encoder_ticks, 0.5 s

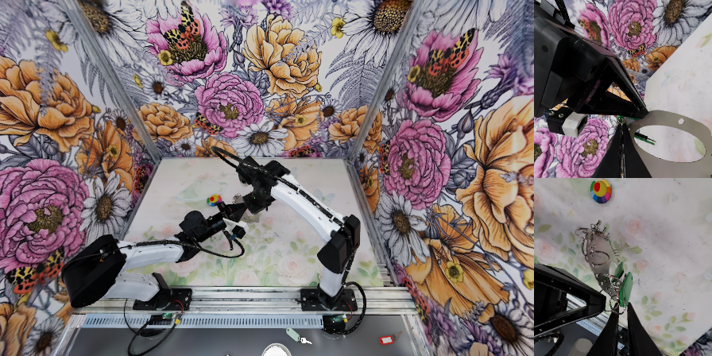R joints 45 100 107 -81 0 9, 258 -41 232, 21 19 -96, 59 -80 -3, 11. L joints -45 78 26 58 10 68, 259 -1 242, 57 -82 9, -24 -27 -93, 2. Camera -149 -83 875, 65 1 -76, 0 -100 0
2562,3191,3261,1131,2053,2149,11,1534,2937,2340,2711,2162,2825,2

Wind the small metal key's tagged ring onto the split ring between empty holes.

2580,3027,3063,1357,2079,2149,11,1539,2937,2333,2661,2162,2567,0
